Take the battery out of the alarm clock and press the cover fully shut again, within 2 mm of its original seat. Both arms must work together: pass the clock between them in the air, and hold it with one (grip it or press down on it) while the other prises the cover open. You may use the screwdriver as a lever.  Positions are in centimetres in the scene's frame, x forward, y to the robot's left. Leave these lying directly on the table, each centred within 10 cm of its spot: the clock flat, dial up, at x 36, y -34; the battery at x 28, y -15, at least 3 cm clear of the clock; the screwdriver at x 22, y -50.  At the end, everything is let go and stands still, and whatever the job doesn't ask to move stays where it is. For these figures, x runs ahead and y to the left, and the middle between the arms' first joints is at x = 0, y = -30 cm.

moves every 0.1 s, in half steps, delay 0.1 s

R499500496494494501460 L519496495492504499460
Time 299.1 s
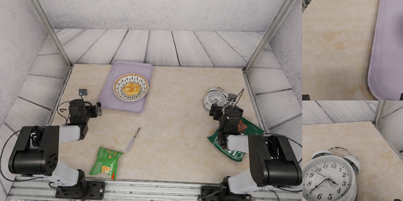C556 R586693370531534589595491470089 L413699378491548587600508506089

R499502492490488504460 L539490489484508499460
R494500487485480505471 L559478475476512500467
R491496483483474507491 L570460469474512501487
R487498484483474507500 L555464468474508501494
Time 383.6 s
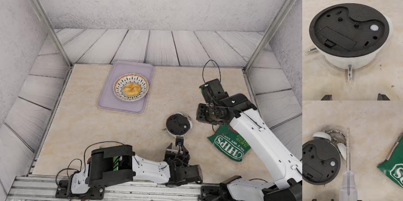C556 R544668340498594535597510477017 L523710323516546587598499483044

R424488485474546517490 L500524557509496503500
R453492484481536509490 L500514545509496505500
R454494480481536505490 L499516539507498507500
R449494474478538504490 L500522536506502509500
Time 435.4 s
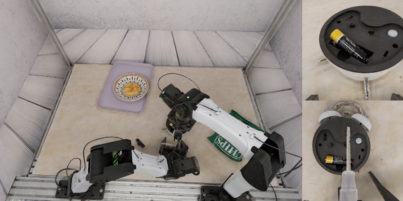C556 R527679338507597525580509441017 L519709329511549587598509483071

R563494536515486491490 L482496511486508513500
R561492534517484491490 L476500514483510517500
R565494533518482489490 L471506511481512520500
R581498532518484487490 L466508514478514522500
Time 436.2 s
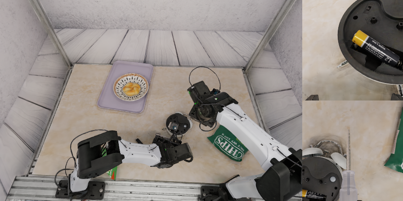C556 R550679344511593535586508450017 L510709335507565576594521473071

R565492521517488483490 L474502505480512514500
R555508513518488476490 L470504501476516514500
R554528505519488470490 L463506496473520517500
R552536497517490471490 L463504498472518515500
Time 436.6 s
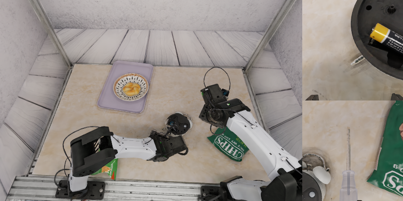C556 R560682343518589541589503455017 L504709336505574567590525466071

R521536494518494473490 L463502496472520513500
R489534498522496478490 L464504490471522511500
R468546491522498478490 L459504485470522511500
R477532498520504486490 L473502486477518508500
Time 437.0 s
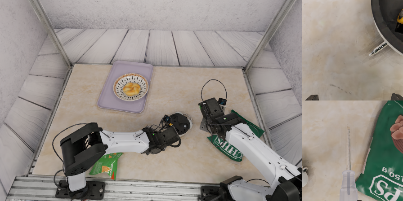C556 R560691337525586545592492462017 L497709337504582556586526456071

R481526495527508489490 L475502484477518506500
R476526490531510491490 L470502481475520506500
R465540472532506488490 L460500481470522505500
R475524484527508493490 L471498485478518504500
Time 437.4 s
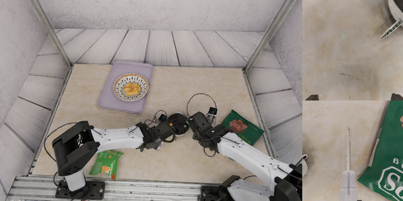C556 R556698333529581551593489464017 L492709336504588548583524449071

R483520483536510496490 L470498479474522501500
R482522477542508495490 L467498471470524501500
R482528467539502493490 L463498472469522499500
R487524472540502499490 L462492468469524497500
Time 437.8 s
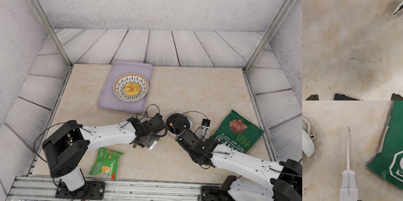C556 R549705325529572563594489469017 L485707334506594534578517440071

R495518481543504503490 L462490460466528494500
R500522488539504503490 L466492459468528493500
R499524494533504504490 L473492460472526493500
R501520506525508506490 L488498468481520493500
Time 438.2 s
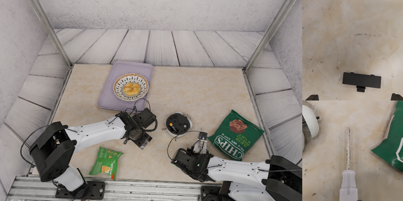C556 R549711320527564572595493470017 L478705331511597520572507431071

R500520510521508506490 L498502476487514494500
R500516512517506505490 L505502485491508495500
R502514510514504502490 L506502491495506497500
R500512510513504502490 L505500495497504496500
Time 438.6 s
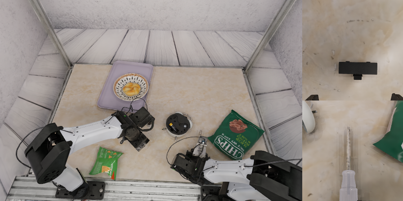C556 R548715320527561574595497468017 L477705328512598515569503428071

R502512510512504500490 L508500497497504496500
R503506508510504500490 L508500497
R505500505510502498490 L508500499
R505494505510502498516 L508500499
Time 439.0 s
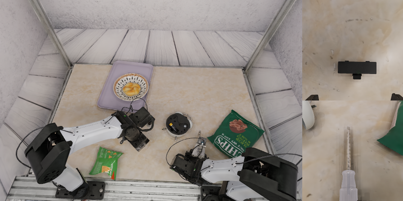C556 R548717321526561575595498468017 L477705328512598515569503427071

R509494505510502496516 L508500499
R511494504508502497514 L508500499
R511496504507502495500 L508500499
R509494503507502495500 L508500499
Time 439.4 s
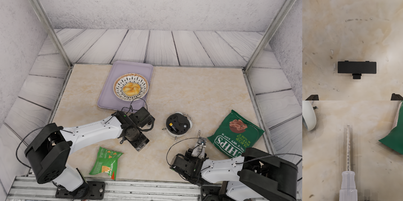C556 R548717321526560575595499468032 L477705328512598515568503427071

R509494503507502495500 L506500499
R509494505507502495500 L504500499
R509494505507502495500
R505470505507502495500
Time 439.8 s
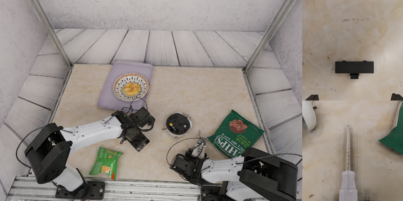C556 R547717321526560575595500468032 L478705327513598514568501427071

R501444508507502495500
R501416508505502495500
R505402505505502493500
R516434499502502487500
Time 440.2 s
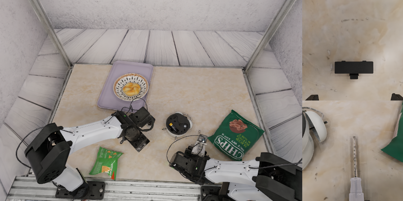C556 R545709322523560577595504468032 L478705327513598514568501426071

R520456497488496478491
R516468499477492474492
R495472507470482477495
R480482514462476482500
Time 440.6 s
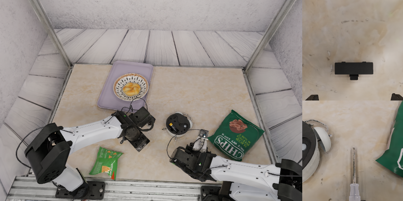C556 R545699323525563574595498470024 L478705328514598514568501426071

R474498513458466481500
R466502514456462483500
R458500515459456487500
R455496520462452490500
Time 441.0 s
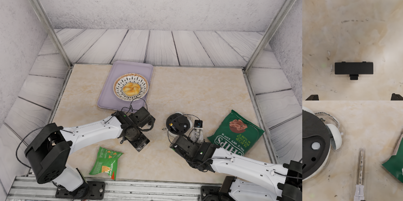C556 R542698326520574565598488483024 L478705328514598514568501426071

R453490522466448494500
R452486527469446495500
R450480529473444499500
R449476531478442500500
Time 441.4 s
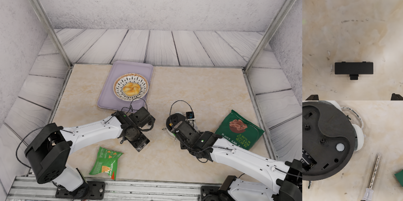C556 R536695331507584554599486509024 L478705328514598514568501426071

R451476531480440501500
R451476531482438501500
R449484533482440501500
R449490531482440501500
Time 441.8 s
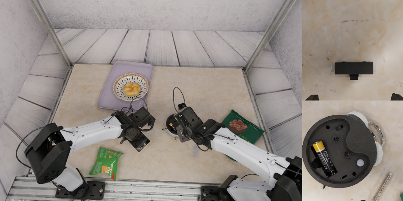C556 R530690337493588547593489534024 L478705328514598514568501426071

R448502529480442500500
R453510522479448498500
R460512517482458499500
R468514512484466501500
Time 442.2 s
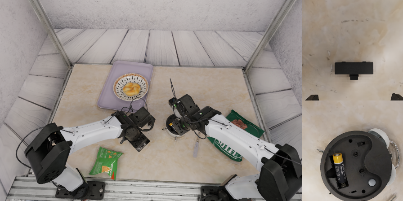C556 R525690341486592537584491554024 L478705328514598514568501426071

R473512511486472500500
R475512510486476502500
R478512512488478502500
R483510509490484502500
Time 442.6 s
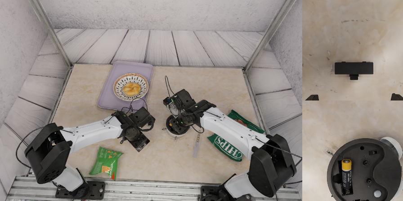C556 R522692343482594527575495566024 L478705328514598514568501426071

R483510509490486502500
R481510509490484504500
R481510509492488503500
R487508506494490503500
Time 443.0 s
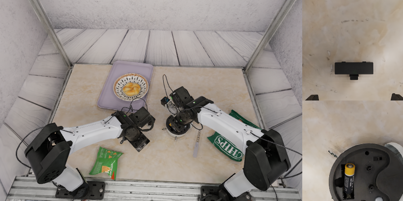C556 R520693344481595524571497570024 L478705328514598514568501426071

R489506504494494503500
R489504504496496503500
R491504506
R491504506
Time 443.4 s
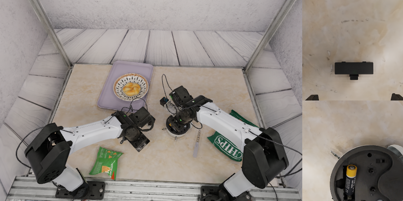C556 R520693344480596522570498572024 L478705328514598514568501426071

R491504506
R491504506
R491504506
R491504506
R493504505
R494504503
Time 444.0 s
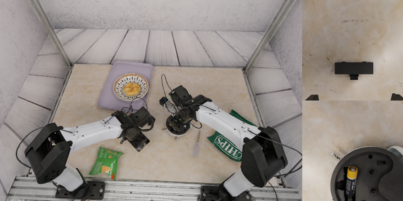C556 R519693344480596521569499572024 L478705328514598514568501426071

R496502503
hold
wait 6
R498518511 L503518504
R497534517 L505534507
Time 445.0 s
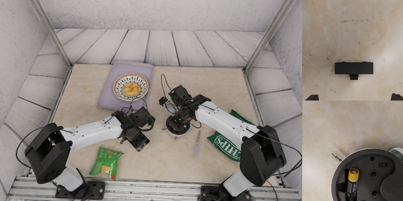C556 R519694345479596521569500572024 L478705328514598514568501426071

R497534515 L505534507
R497534509 L506540509
R500532500 L508540511
R503530495 L508532509
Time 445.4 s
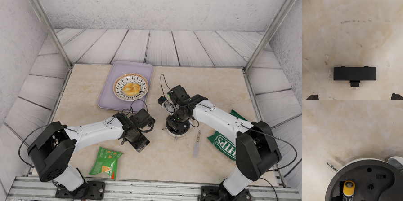C556 R518698348478595522569499572024 L478710328514598514568501427071

R505532493 L507530507500500500500
R505532493 L507526507
R505528493 L505524505
R506528491 L505526503
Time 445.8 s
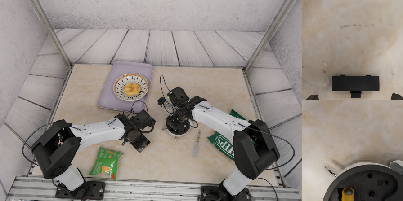C556 R517701349478595522569499572024 L479713329514598514568501427071

R506528491 L505526503
R506528489 L503524504
R506530489 L503526504
R506532489 L503528504
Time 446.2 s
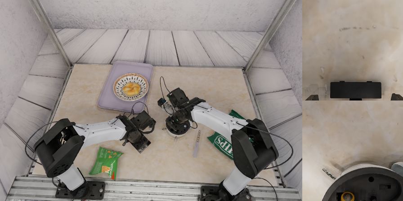C556 R517703349478595522569499572024 L479715329514598515568501427071

R506530489 L503526504
R506524489 L502522502
R506518489 L502514502
R506514489 L500512502
